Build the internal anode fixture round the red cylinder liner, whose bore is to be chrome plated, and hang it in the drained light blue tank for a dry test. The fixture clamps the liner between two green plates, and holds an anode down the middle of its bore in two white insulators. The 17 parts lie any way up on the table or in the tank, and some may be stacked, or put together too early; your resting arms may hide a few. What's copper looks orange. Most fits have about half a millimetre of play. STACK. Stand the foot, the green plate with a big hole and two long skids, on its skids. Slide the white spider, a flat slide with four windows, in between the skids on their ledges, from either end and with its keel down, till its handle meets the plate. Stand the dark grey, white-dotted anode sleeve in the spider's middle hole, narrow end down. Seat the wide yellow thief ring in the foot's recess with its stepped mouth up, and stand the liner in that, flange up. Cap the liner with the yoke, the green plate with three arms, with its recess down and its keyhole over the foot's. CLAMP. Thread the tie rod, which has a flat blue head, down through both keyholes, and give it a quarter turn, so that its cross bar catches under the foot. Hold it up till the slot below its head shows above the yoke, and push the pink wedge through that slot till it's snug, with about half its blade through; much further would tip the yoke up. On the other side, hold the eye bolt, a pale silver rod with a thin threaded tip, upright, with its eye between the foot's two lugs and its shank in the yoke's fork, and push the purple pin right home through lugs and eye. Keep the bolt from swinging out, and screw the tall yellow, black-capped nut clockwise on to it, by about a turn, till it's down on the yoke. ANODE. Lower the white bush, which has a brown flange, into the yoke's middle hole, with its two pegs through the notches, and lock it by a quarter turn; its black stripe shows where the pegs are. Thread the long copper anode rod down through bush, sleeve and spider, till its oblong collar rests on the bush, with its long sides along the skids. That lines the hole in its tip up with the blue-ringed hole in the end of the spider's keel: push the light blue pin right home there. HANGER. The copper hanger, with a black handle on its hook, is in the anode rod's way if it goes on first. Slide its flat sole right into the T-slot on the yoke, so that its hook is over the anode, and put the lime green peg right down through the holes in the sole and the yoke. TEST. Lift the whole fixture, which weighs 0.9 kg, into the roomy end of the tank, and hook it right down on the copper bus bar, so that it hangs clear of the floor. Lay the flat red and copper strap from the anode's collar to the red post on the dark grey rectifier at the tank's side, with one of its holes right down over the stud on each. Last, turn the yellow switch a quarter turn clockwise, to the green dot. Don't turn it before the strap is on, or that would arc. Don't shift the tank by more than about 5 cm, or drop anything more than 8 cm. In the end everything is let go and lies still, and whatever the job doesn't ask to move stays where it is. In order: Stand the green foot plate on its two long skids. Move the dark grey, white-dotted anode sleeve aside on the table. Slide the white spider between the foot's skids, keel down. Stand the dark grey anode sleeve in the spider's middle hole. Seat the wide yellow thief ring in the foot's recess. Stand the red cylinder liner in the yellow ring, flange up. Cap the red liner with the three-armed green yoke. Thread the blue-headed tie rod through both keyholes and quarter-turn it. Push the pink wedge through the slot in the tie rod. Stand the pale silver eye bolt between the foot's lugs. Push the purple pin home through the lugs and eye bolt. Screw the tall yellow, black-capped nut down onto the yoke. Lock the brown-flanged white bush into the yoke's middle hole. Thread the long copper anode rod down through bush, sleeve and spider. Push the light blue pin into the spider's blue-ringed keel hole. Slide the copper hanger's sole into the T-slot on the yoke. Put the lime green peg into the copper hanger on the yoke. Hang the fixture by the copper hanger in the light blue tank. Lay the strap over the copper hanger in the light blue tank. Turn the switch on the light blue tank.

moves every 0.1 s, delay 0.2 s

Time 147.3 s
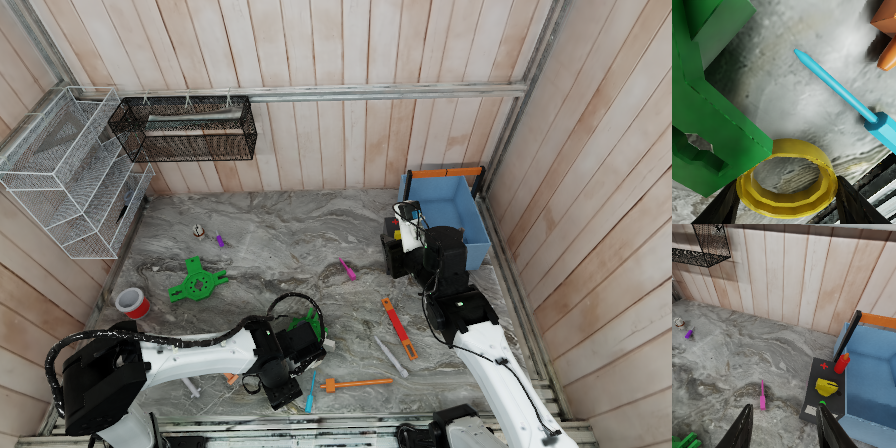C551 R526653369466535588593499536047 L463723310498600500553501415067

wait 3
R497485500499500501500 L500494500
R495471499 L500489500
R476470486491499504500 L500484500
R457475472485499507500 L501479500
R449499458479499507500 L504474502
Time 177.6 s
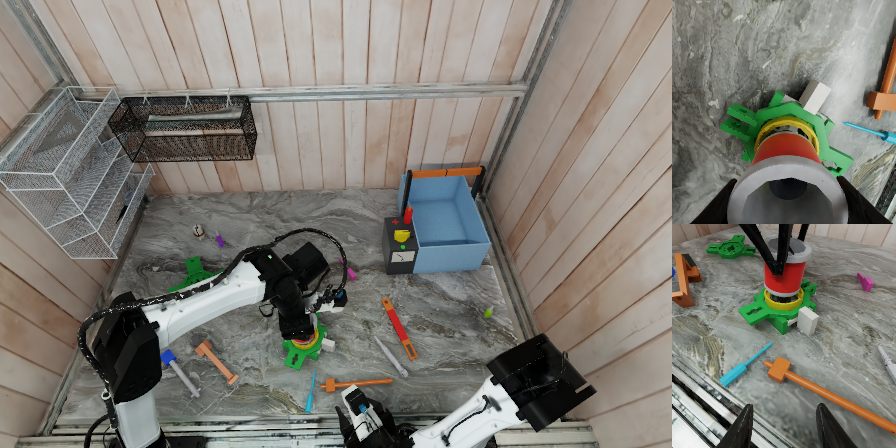C551 R501707300452543576584499554047 L476702340514599502519499402068

L503508500
L504507501
L503504501501500498490
L503502502502500496490
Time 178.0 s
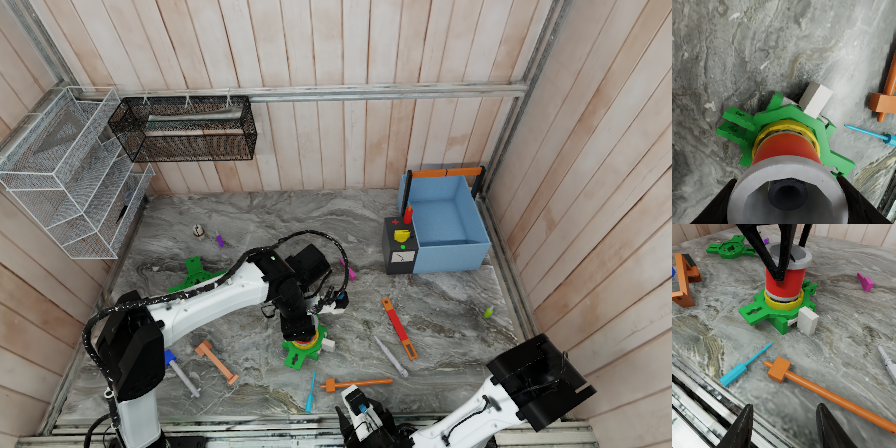C551 R501707300452543576584499554047 L477704339513599501519499402068

L502503502503500494490
L499504500503500492490
L498504499503500490490
L498504498503500488490
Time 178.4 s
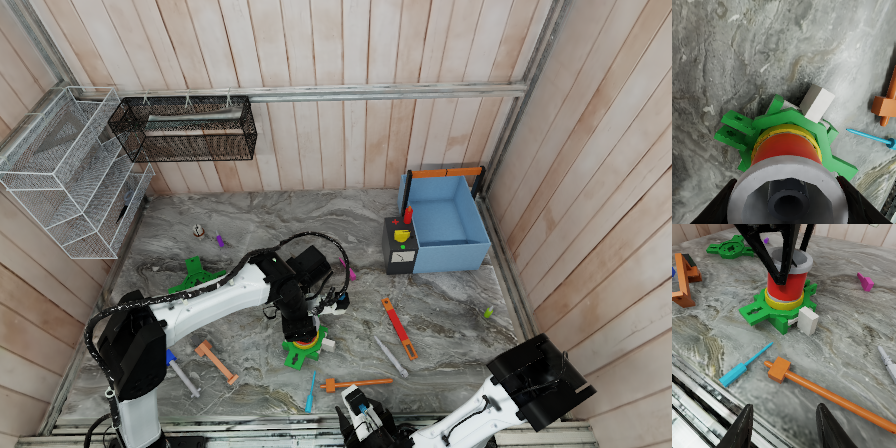C551 R501707300452543576584499554047 L477705340515599502519500402068

L499503498501500491490
L500503499500501493490
L500502499500501496490
L500502499500501496490
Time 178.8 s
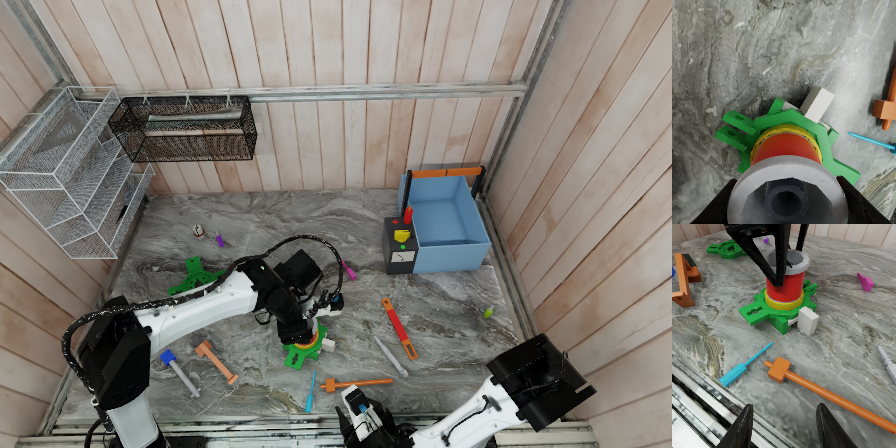C551 R501707300452543576584499554047 L476705339522597506520502402068

L500502499500501497490
L500502499500501497490
L500502499
L501502499
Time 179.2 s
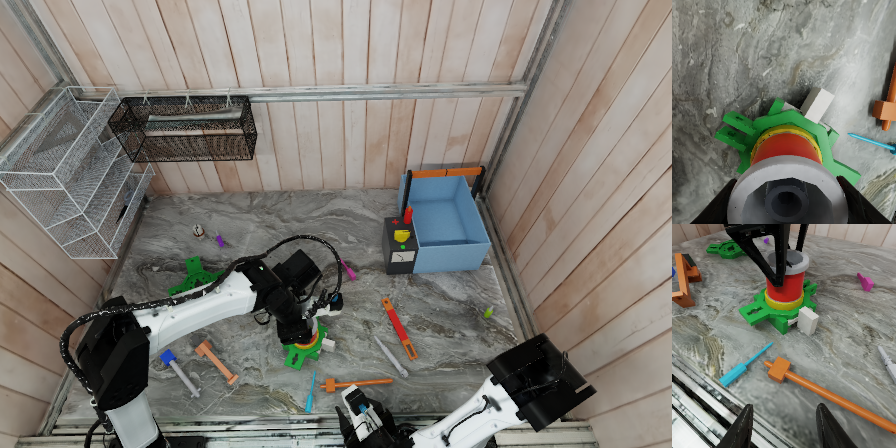C551 R501707300452543576584499554047 L476705339523597506520501402068

L501502499
L501502499
L501502499
L501502499499500500521
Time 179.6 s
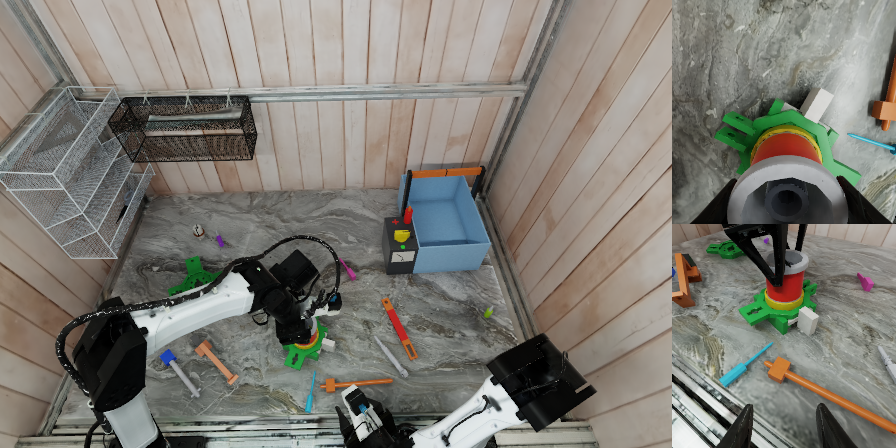C551 R501707300452543576584499554047 L476705339525597506519501402068

L501502499499500500521
L501502499499500500519
hold
L498501499
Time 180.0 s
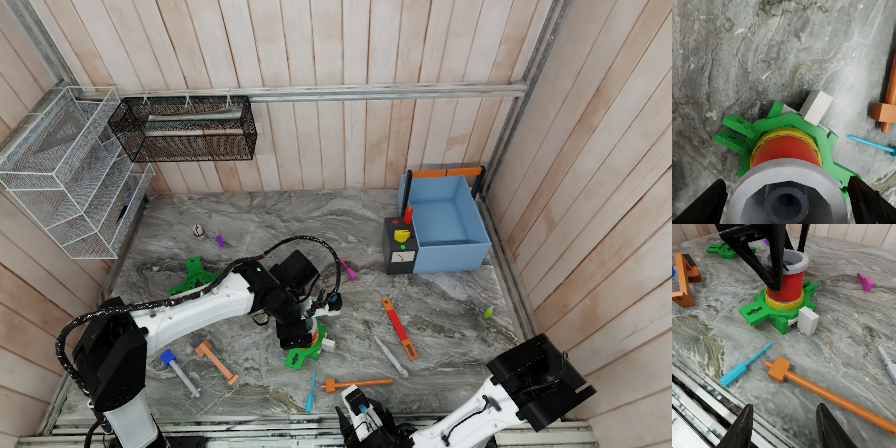C551 R501707300452543576584499554047 L477706339526596506519501402087

L498501499
L498501499
L498501499
L498501499
hold
L497493499
L496486500
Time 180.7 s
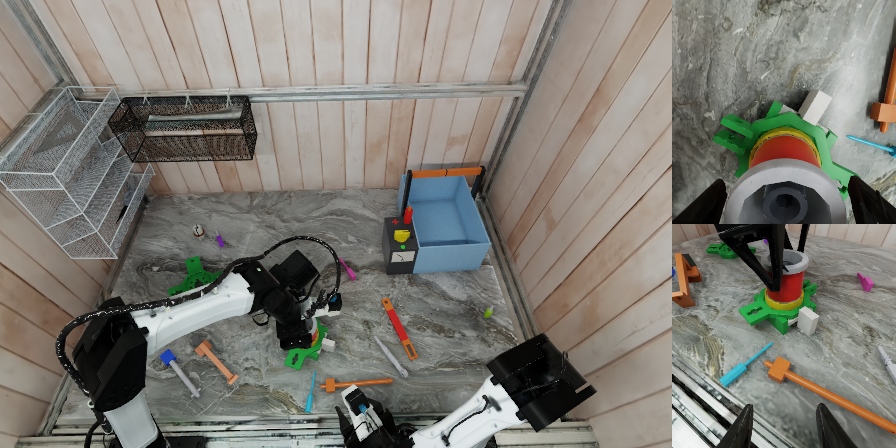C551 R501707300452543576584499554047 L477706339526596505519500402087

L495478501
L496473502
L495470502
L494468502503500498500
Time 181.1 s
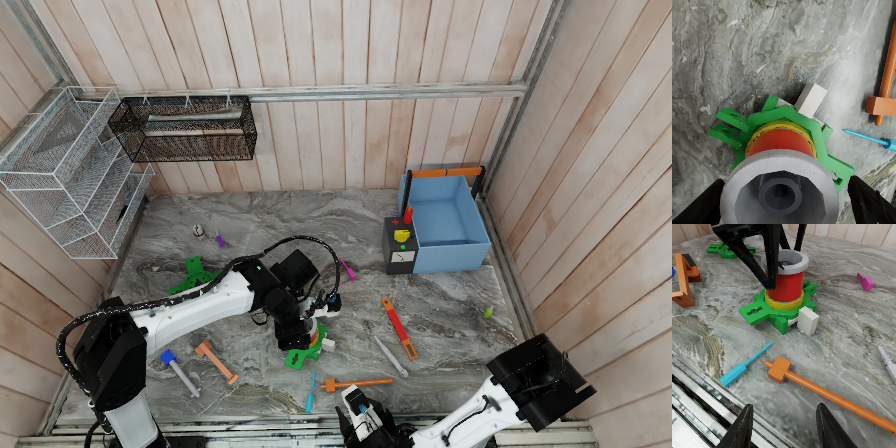C551 R501707300452543576584499554047 L476704338524597503519499402087

L496471502503500498500
L497476502504500497500
L498481502503500498500
L498485502503500498500
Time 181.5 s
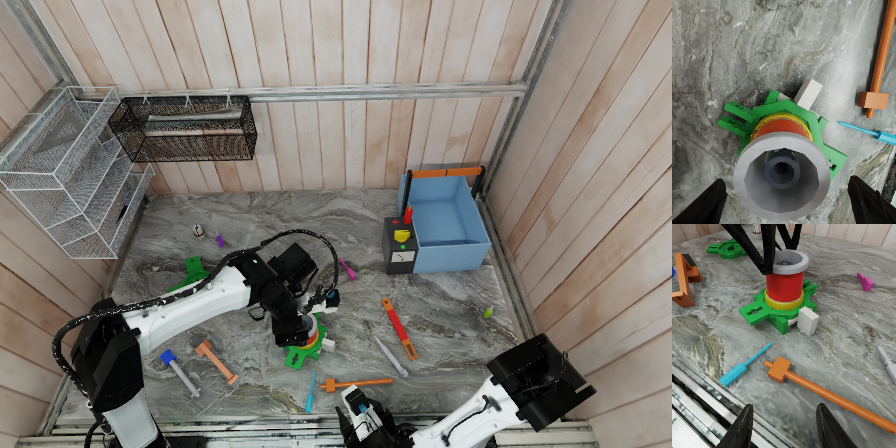C551 R501707300452543576584499554047 L475700338523597503519498402087

L498485502503500498500
L500485504504500497500
L500486504504500497500
L500489504503500498500
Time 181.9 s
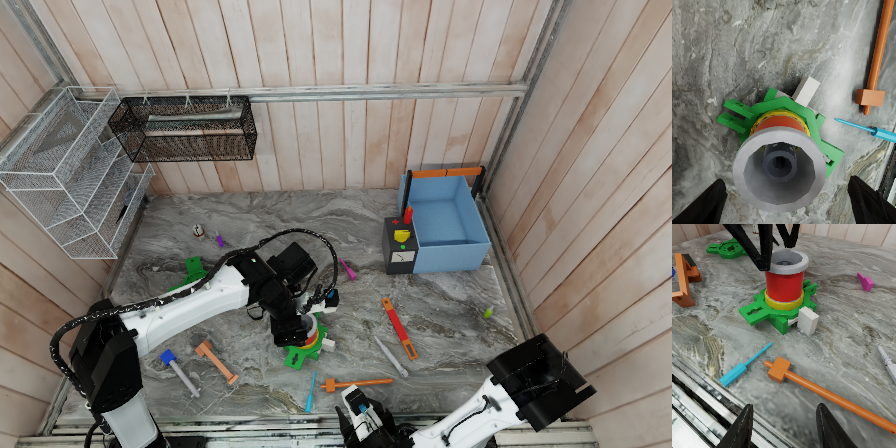C551 R501707300452543576584499554047 L474699338523597503519498402087

L500495503
hold
L499503500
L499503500
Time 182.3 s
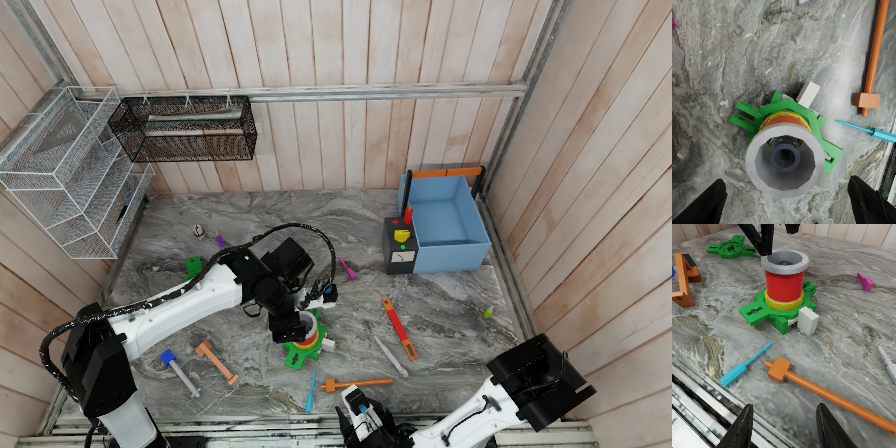C551 R501707300452543576584499554047 L474695339526596506519501402087

L499503500
L499503500
L499503499
L500502499
L500502499
L500502499
L500502499
L500502499
L500502499
L500502499
L500502499
L500502499
L500502499
L499495499500500500475
L499489499500499500475
L494475510501494499486
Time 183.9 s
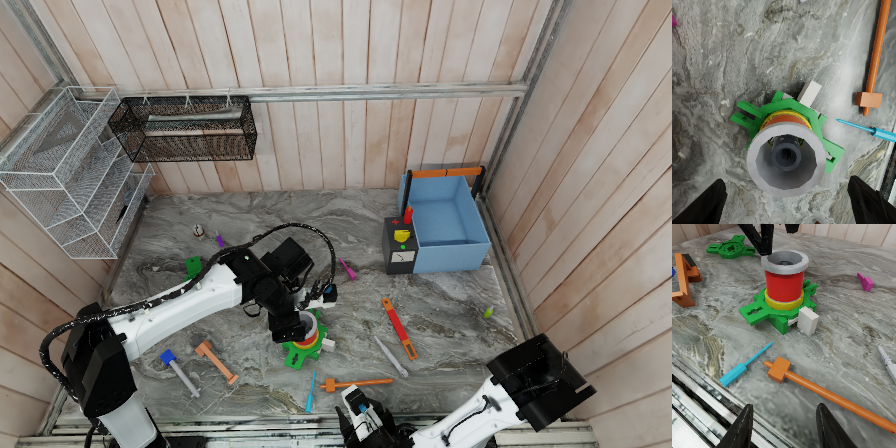C551 R501707300452543576584499554047 L474695339525597506519501402081

L491461521503489498500
L479467544505476497500
L466482559506466497500
L455500565506460498500
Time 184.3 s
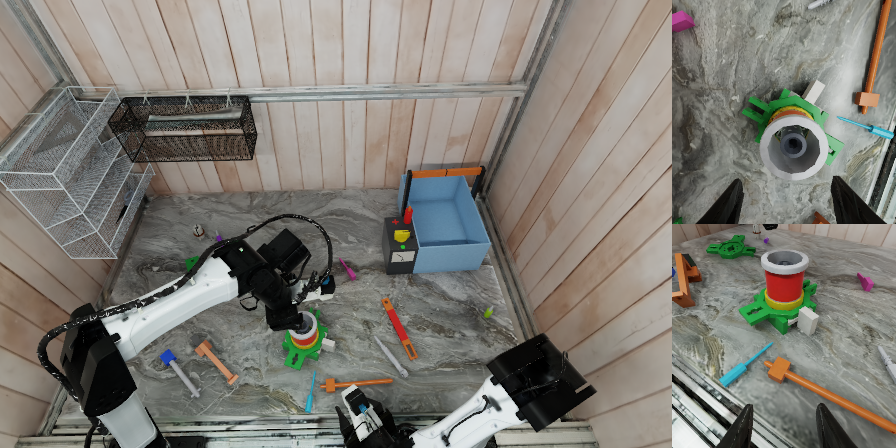C551 R501707300452543576584499554047 L473688342526596509525502403063

L453507568508458497500
L452510568510457496500
L450514566510457495500
L445514563512457494500
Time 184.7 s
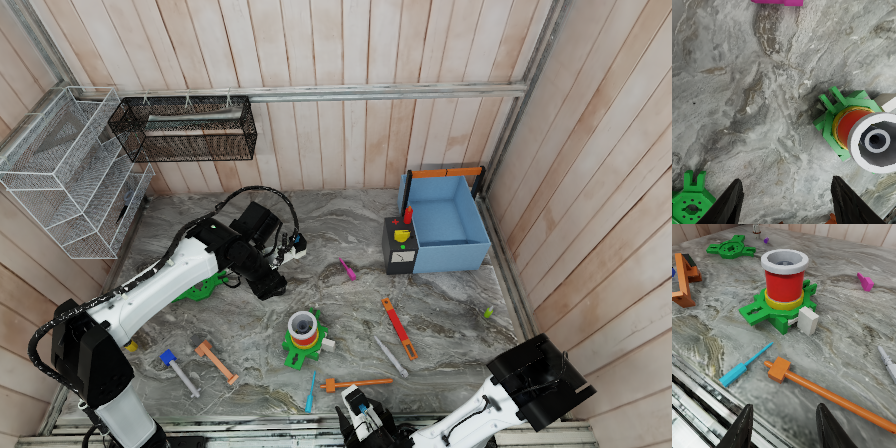C551 R501707300452543576584499554047 L458686361521595524560507420063

L442512561513457494500
L438510557514458493500
L435507555516458493500
L431508549517458493500
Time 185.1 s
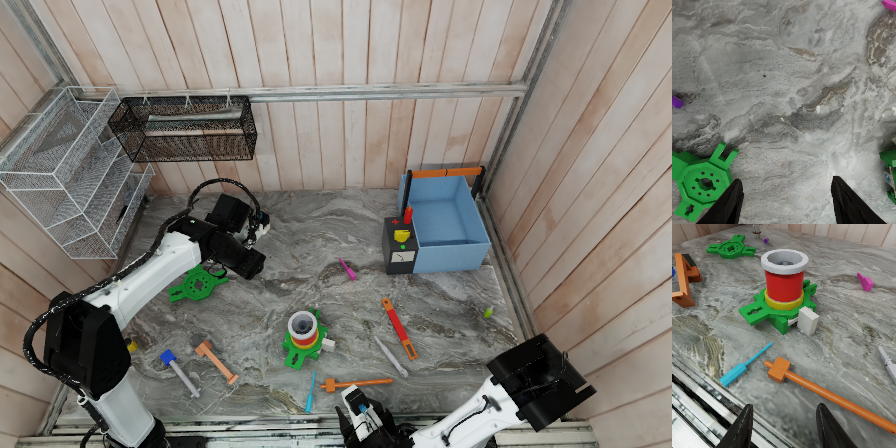C551 R501707300452543576584499554047 L439692377510592538588510453063

L428508545517458493500
L426508540518459493500
L424508537519459494500
L431514530518464495500
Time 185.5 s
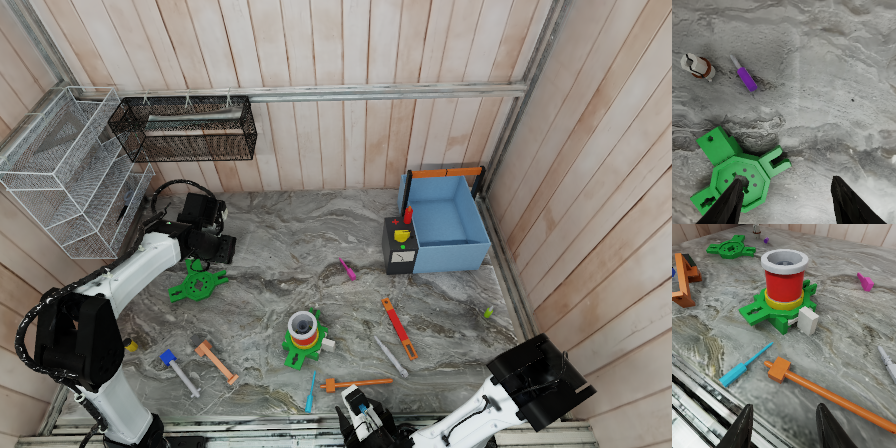C551 R501707300452543576584499554047 L416696389495587549600508495063

L438519525518468496500
L459525520515477497500
L475528517512485498500
L488526516510492499500
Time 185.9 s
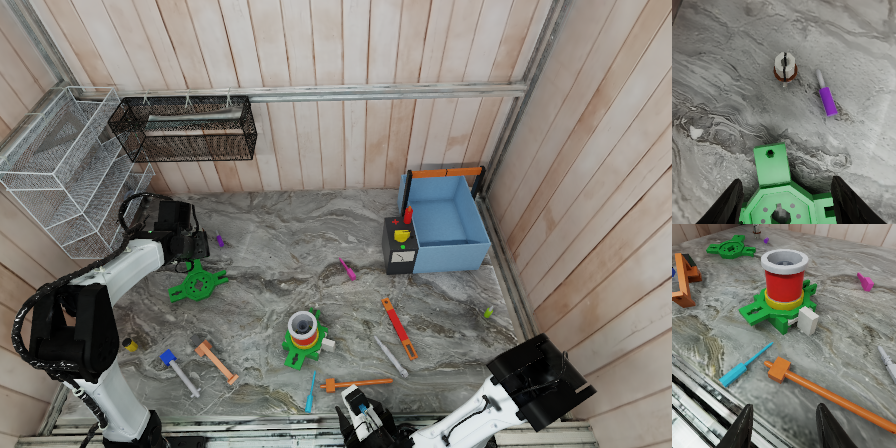C551 R501707300452543576584499554047 L395703394480582553595503531063

L494525514509495500500
L494513512509496500500
L494503512508497501500
L495495511508497501500
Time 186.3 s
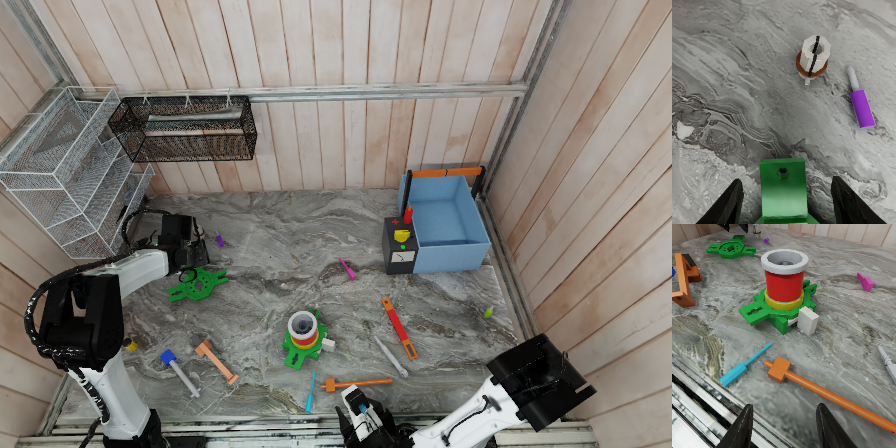C551 R501707300452543576584499554047 L391714395477581554592501538063

L495493511507497501500
L495495508506498501500
L495496507505498501500
L496497505504498500500
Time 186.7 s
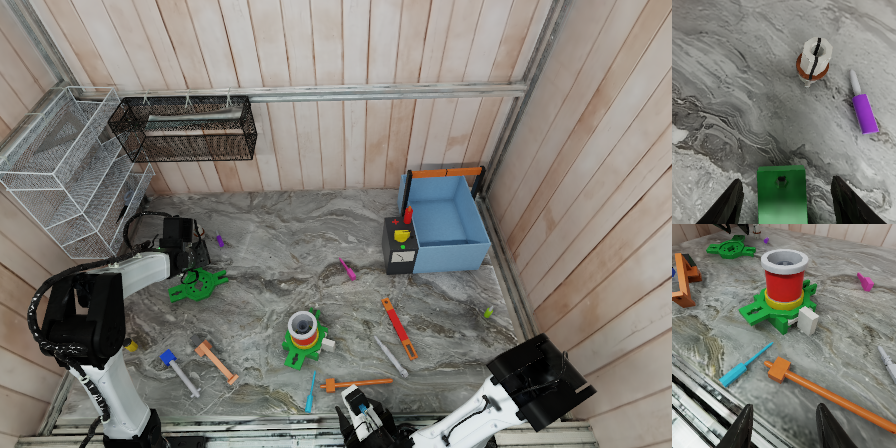C551 R501707300452543576584499554047 L391715396476579557592500539063

L496499503
L497500501
L499502500
L500502499
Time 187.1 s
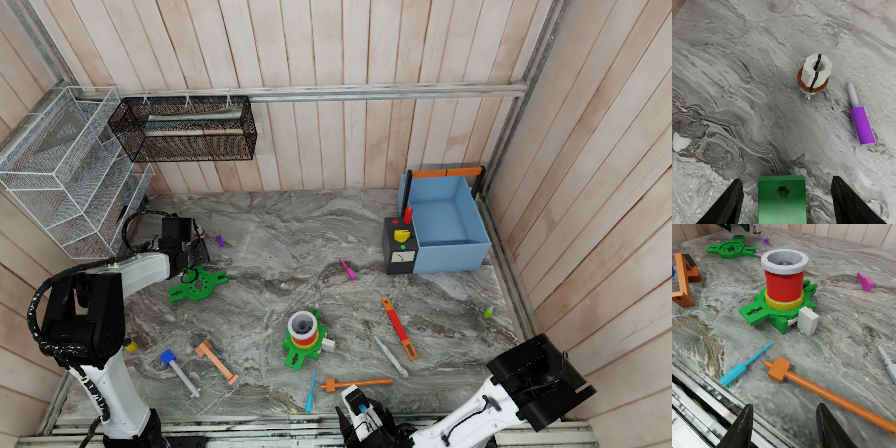C551 R501707300452543576584499554047 L390713398475576559591498541063

L501502499
L501502499
hold
hold
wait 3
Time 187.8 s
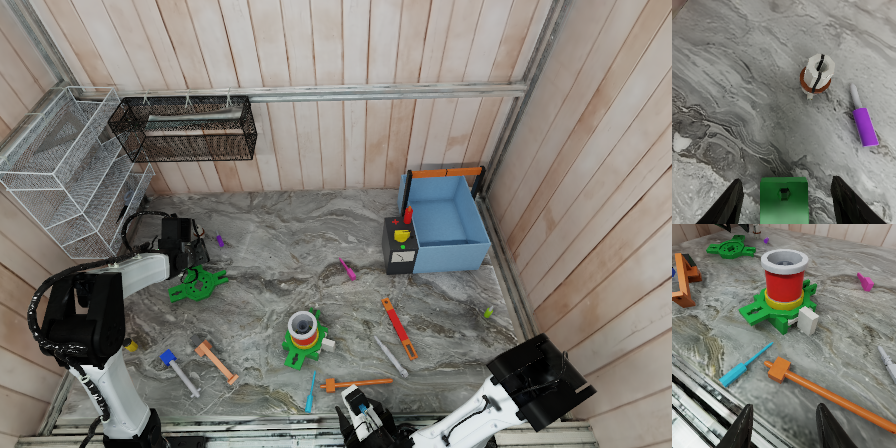C551 R501707300452543576584499554047 L390714398475576559591498541063

L500507499499500501500
L499514499
L500520499
L500522500
L500516502
L500510504
L501502505
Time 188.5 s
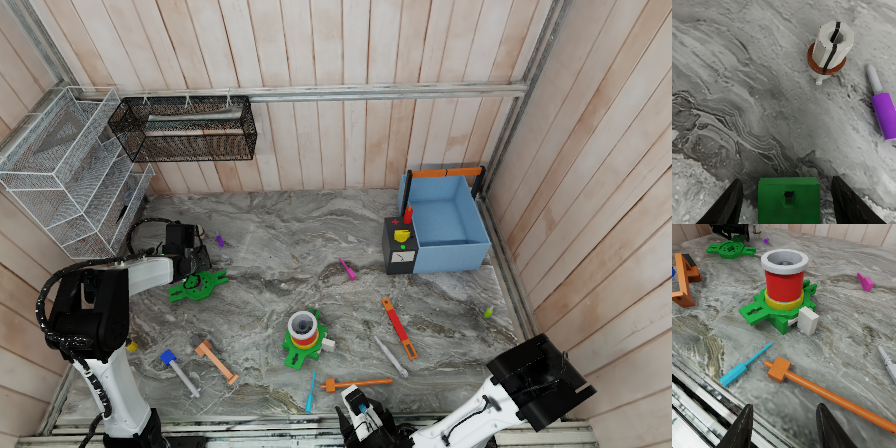C551 R501707300452543576584499554047 L390721396474578557591500541063

L501498505
L500496505
L500497503
L501498502
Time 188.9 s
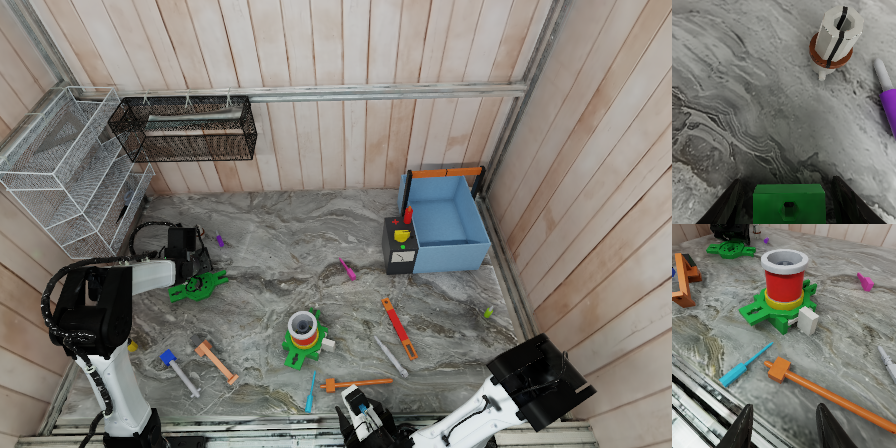C551 R501707300452543576584499554047 L390723397474578558591500541063

L501498502
hold
hold
hold
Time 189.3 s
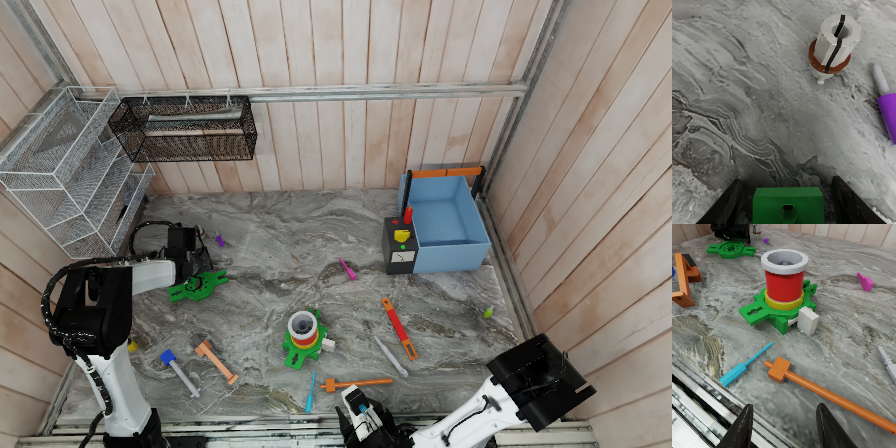C551 R501707300452543576584499554047 L390723397474577558591499541062

L500500500499500500460
L500500501499500500460
L500500501499500500460
L500500501499500500463
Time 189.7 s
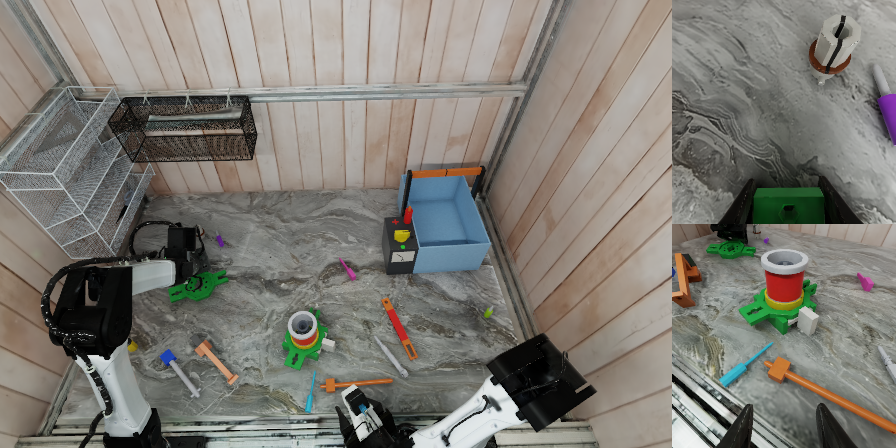C551 R501707300452543576584499554047 L389723397474577558591500541040

L500500500499500500463
L500500500499500500463
hold
hold
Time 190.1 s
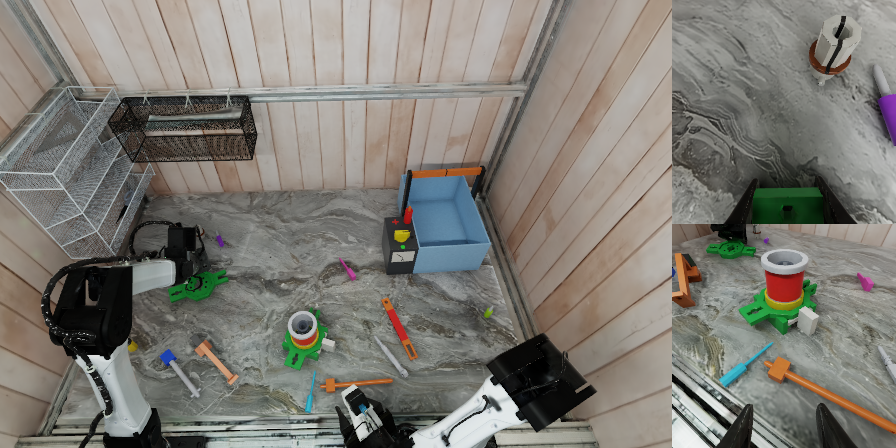C551 R501707300452543576584499554047 L389723397474577558591500542038

hold
hold
hold
R500495498500500500516 L500494500
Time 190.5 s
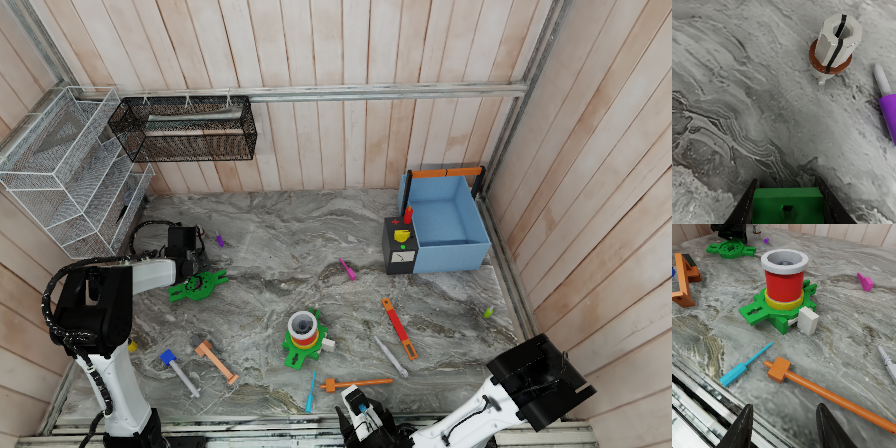C551 R501707300452543576584499554047 L389723397474577558591500542038

R500490496499500500516 L500489500
R500483494499500500509 L502485499501500499490
R500478492 L503479500
R503471492 L507473498503501496490
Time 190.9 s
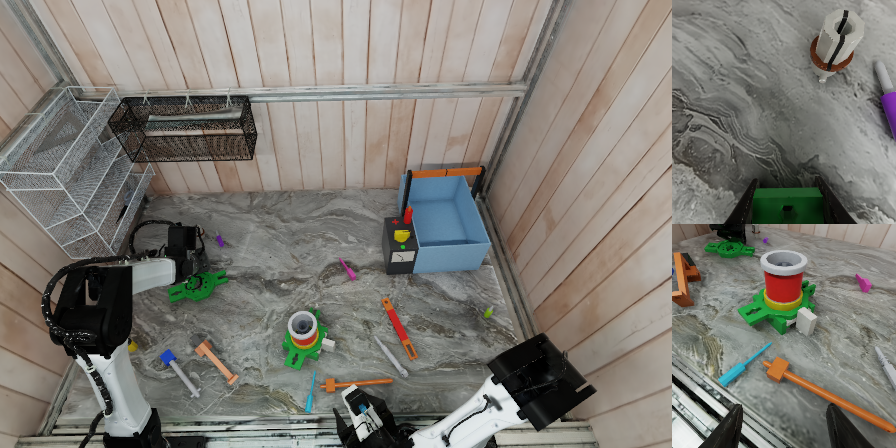C551 R501706299452543576584498554062 L389723397474578556591501542038

R506467492499501499500 L511466496504502494490
R504453492495502495500 L524455491507504486490
R502442491491503491500 L536446487510506480490
R494434491483499487500 L550441478511508472490
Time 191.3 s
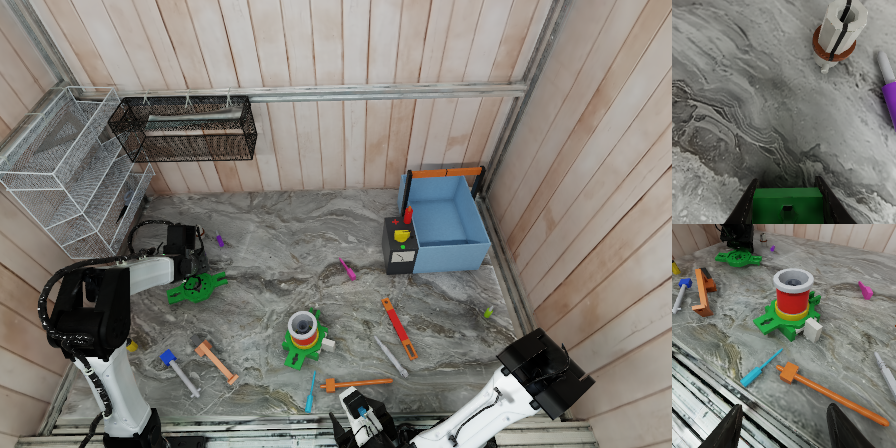C551 R500696295450544575583501555062 L390721395476580554591500541038

R490434491478494483500 L560441470510509467490
R488437495479487483500 L565443466509510463490
R484438492480479485500 L568444464508511462490
R485439491485472491500 L568444464508512461490
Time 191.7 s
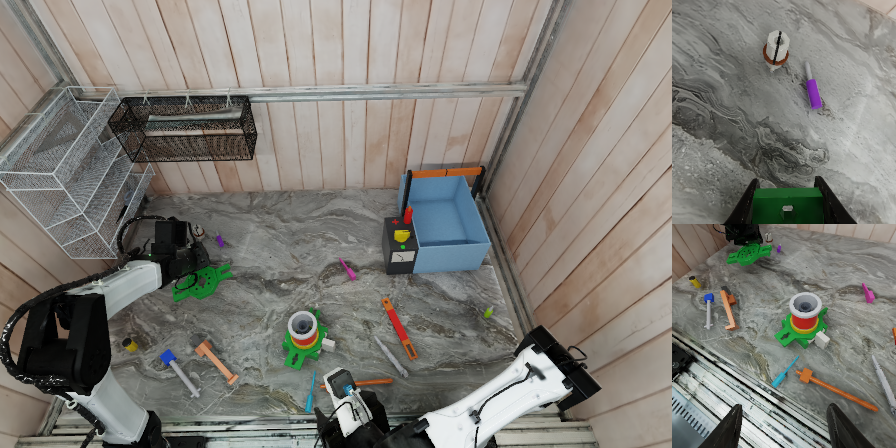C551 R494671293452558566584509553062 L403704389497578563590475535038

R485437490489469496500 L569443463508512460490
R489434490495466502500 L568442462508512459490
R491429490499466506500 L568440462508512459490
R496426491505466510500 L568436464510512459490
